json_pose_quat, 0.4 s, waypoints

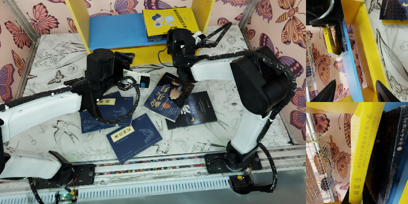R 493 -131 203, 100 -1 -9, -9 0 -100, 13. L 346 47 184, 77 -48 -41, -35 22 -91, 64. Camera -115 2 710, 49 -4 -87, -8 -100 0
{"right": {"position": [0.493, -0.131, 0.203], "rotation": [0.475, -0.519, 0.526, -0.479], "gripper": 0.013}, "left": {"position": [0.346, 0.047, 0.184], "rotation": [0.264, -0.407, 0.735, -0.473], "gripper": 0.064}}

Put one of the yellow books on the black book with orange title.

{"right": {"position": [0.534, -0.134, 0.193], "rotation": [0.474, -0.535, 0.520, -0.468], "gripper": 0.000}, "left": {"rotation": [0.264, -0.409, 0.735, -0.472], "gripper": 0.065}}
